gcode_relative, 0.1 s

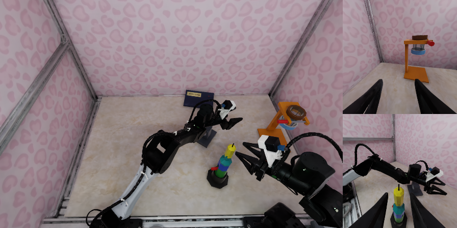R 181 -154 320, 69 71 -18, 72 -69 2, 45. L 452 -236 176, 25 -97 2, -97 -25 -5, 65. Camera -108 85 871, 63 -1 -78, -1 -100 0

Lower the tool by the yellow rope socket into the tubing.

T1 G91 G1 X0.2 Y-0.6 Z0.3 A0.0 B0.0 C0.0 S45.4
T2 G91 G1 X0.0 Y0.0 Z0.0 A0.0 B0.0 C0.0 S66.0
